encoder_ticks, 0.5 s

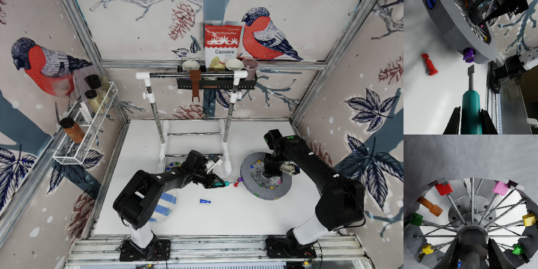R joints 13 95 78 -72 0 113, 295 -243 131, 2 1 -100, -98 18 -2, 32. L joints -33 101 50 6 60 -11, 245 -23 116, -17 -91 -37, -64 -18 74, 21. Camera -93 87 894, 63 -2 -77, -1 -100 1
2192,3124,2937,1227,2050,3331,32,1673,3193,2611,2117,2727,1919,21

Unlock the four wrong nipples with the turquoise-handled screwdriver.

2162,3125,2939,1224,2054,3215,0,1660,3145,2587,2096,2650,2027,0
